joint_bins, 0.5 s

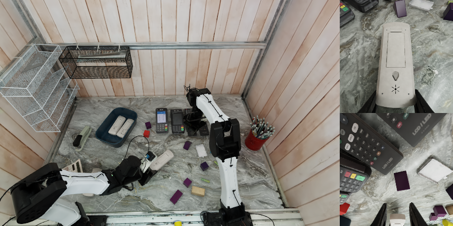R joints 13 129 118 -83 -10 62, 400 -181 88, -13 15 -98, -75 -66 0, 32. L joints -52 86 26 21 -2 -2, 226 19 42, 49 -60 -63, -77 -64 0, 48. Camera -138 -68 891, 64 -1 -77, -2 -100 -1

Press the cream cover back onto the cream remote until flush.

128 127 128 128 128 128 88 173 102 163 57 142 136 114
